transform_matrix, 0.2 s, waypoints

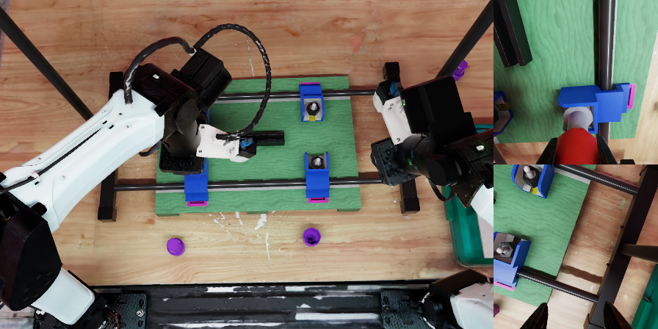R 248 -215 133, 36 13 -92, 34 -94 0, 49. L 259 123 99, 2 2 -100, -100 8 -2, 30. Camera -7 3 846, 32 3 -95, -1 -100 -3
right matrix: 0.866 0.343 0.364 0.248 0.317 -0.939 0.131 -0.215 0.386 0.002 -0.922 0.133; gripper: 0.049
left matrix: -0.076 -0.997 0.022 0.259 -0.997 0.076 0.020 0.123 -0.021 -0.020 -1.000 0.099; gripper: 0.030

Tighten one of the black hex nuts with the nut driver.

right matrix: 0.867 0.343 0.363 0.248 0.317 -0.939 0.131 -0.215 0.386 0.002 -0.923 0.133
left matrix: -0.620 -0.785 0.018 0.259 -0.785 0.620 0.011 0.122 -0.020 -0.008 -1.000 0.096; gripper: 0.017
